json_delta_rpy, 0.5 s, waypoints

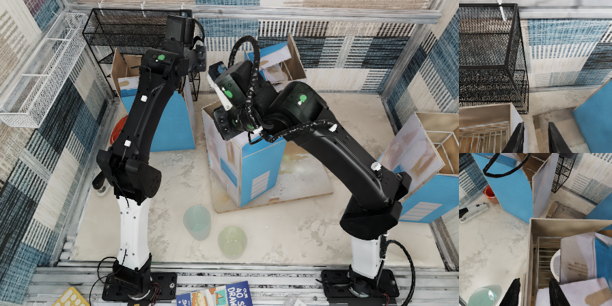R 305 59 363, 61 41 -68, 56 -83 0, 28. L 559 151 346, 85 -6 -52, -8 -100 0, 25. Camera -138 40 861, 56 1 -83, -1 -100 -2

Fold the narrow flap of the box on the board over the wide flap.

{"right": {"position": {"x": 1.5, "y": 7.3, "z": -21.8}, "rotation": {"roll": -1.6, "pitch": 2.7, "yaw": 0.4}}, "left": {"position": {"x": -1.2, "y": 26.2, "z": -15.4}, "rotation": {"roll": 0.3, "pitch": 2.3, "yaw": 6.2}, "grip": 0.28}}
